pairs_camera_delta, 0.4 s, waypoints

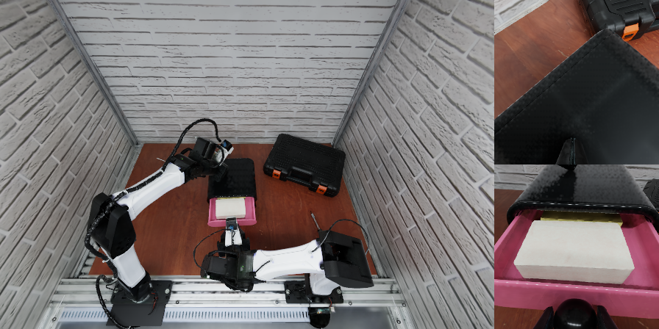R -53 229 749, -12 -50 86, 99 -10 8, 31. L -93 18 861, 42 6 90, 76 51 -39, 0. Camera 882, 1 -63 -78

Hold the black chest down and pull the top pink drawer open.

R: position x=+13 y=+52 z=-42 rotation rx=-0.1 ry=+1.1 rz=+1.4 grip=-10 | L: position x=-7 y=+18 z=+10 rotation rx=-3.1 ry=-2.2 rz=+1.1
